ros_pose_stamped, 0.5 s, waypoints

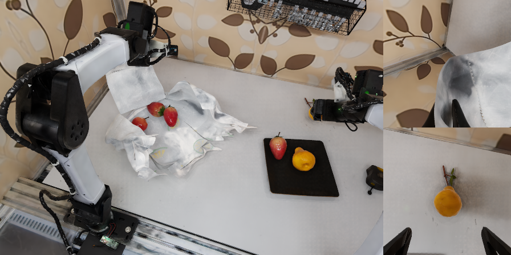R 524 -263 90, 61 15 -78, 23 -97 -1, 88. L 475 369 227, 68 41 -61, -61 -15 -78, 13. Camera -117 3 710, 57 18 -80, 30 -95 0
right_pose: {position: {x: 0.5239, y: -0.2634, z: 0.0902}, orientation: {x: -0.936, y: -0.110, z: -0.331, w: 0.042}}
right_gripper: {position: 0.0876}
left_pose: {position: {x: 0.4754, y: 0.3689, z: 0.2266}, orientation: {x: -0.737, y: 0.514, z: -0.179, w: 0.402}}
left_gripper: {position: 0.0126}

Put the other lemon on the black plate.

right_pose: {position: {x: 0.5723, y: -0.2550, z: 0.0162}, orientation: {x: -0.957, y: -0.053, z: -0.284, w: 0.018}}
right_gripper: {position: 0.0881}
left_pose: {position: {x: 0.4753, y: 0.3689, z: 0.2264}, orientation: {x: -0.737, y: 0.513, z: -0.179, w: 0.402}}
left_gripper: {position: 0.0060}
